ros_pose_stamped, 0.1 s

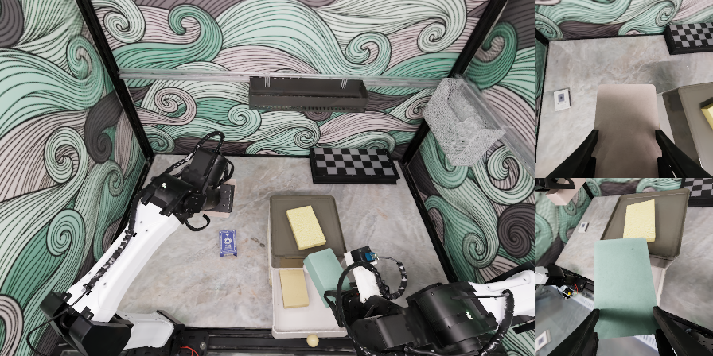R 63 -106 276, 58 43 -69, 37 -89 -25, 58. L 299 181 290, 62 -11 -78, -12 -99 5, 58. Camera -144 60 877, 66 -1 -75, 2 -100 2
right_pose: {position: {x: 0.0629, y: -0.1058, z: 0.2757}, orientation: {x: -0.909, y: -0.130, z: -0.348, w: 0.189}}
right_gripper: {position: 0.0581}
left_pose: {position: {x: 0.2994, y: 0.1811, z: 0.2899}, orientation: {x: 0.942, y: -0.048, z: 0.328, w: 0.042}}
left_gripper: {position: 0.0579}

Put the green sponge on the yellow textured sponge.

right_pose: {position: {x: 0.0877, y: -0.0905, z: 0.2942}, orientation: {x: -0.908, y: -0.157, z: -0.342, w: 0.184}}
right_gripper: {position: 0.0520}
left_gripper: {position: 0.0528}
